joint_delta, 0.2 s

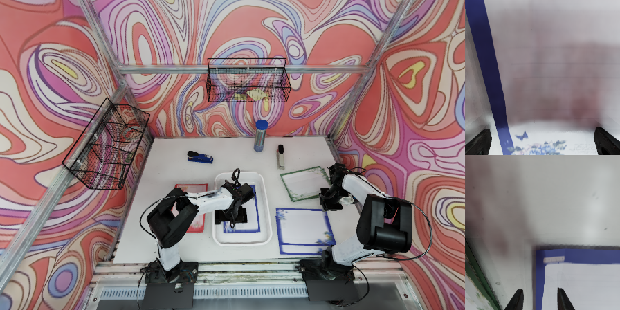R joints -12 90 54 -55 0 78, 247 -359 48, 0 0 -100, -100 1 0, 31. L joints -50 104 62 -49 -1 -52, 197 70 18, 0 1 -100, 4 -100 -1, 91. Camera -123 64 882, 64 0 -77, -1 -100 0

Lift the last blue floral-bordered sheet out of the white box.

R502498502500503501501 L499509498502496496501
